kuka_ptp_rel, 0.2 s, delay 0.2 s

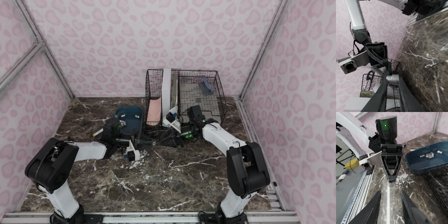R joints 17 96 66 -32 -67 -36, 298 -48 182, -10 93 -34, 92 -4 -38, 37. L joints -24 102 45 41 70 83, 293 3 164, -7 -99 -9, -37 11 -92, 23. Camera -127 -62 879, 65 -1 -76, -1 -100 1

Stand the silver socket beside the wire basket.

R: PTP_REL {A1 -0.12, A2 0.40, A3 0.55, A4 -0.33, A5 0.06, A6 -0.77}
R: GRIP(36.0)
L: GRIP(0.0)
